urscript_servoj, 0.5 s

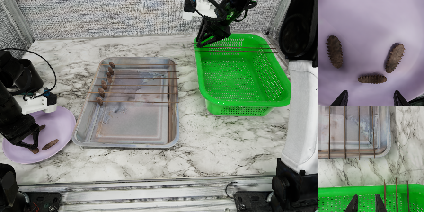R joints 7 123 118 -72 -30 -77, 446 -161 163, 11 52 -85, 99 -7 9, 19. L joints 6 72 40 -62 -2 40, 161 328 50, -7 2 -100, -57 -82 2, 56. Camera -124 -39 500, 66 2 -75, 0 -100 -2
servoj([0.1269, 2.1527, 2.0578, -1.2633, -0.5279, -1.3422]) # right
rq_move(201) # right
servoj([0.1018, 1.2613, 0.7050, -1.0884, -0.0431, 0.7036]) # left
rq_move(98) # left

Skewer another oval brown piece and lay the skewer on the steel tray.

servoj([0.0002, 2.2579, 2.1646, -1.3501, -0.5664, -1.4926]) # right
rq_move(203) # right
servoj([0.0899, 1.2714, 0.6644, -1.0506, -0.0637, 0.6886]) # left
rq_move(99) # left
